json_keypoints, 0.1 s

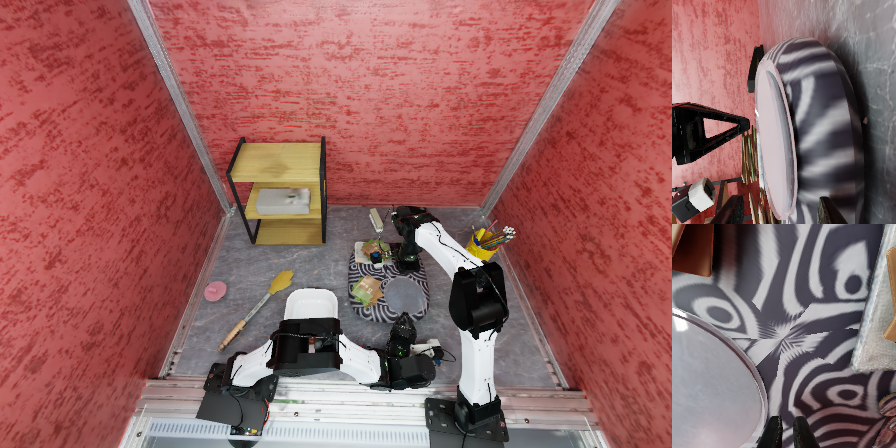R 384 -137 88, 3 1 -100, 99 14 3, 4. L 219 -141 68, 95 -17 -24, -24 4 -97, 38. Camera -118 13 883, 64 10 -76, 14 -99 -1
{"right": {"points": [380.7, -137.6, 207.6, 372.2, -138.5, 87.3, 396.4, -135.0, 88.0]}, "left": {"points": [104.2, -120.7, 97.1, 211.8, -139.9, 39.6, 225.8, -142.1, 96.0]}}

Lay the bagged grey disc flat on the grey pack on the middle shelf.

{"right": {"points": [381.7, -134.3, 193.0, 373.0, -134.7, 72.7, 397.1, -131.5, 73.4]}, "left": {"points": [106.4, -122.2, 96.5, 213.9, -140.6, 38.7, 228.1, -142.8, 94.9]}}
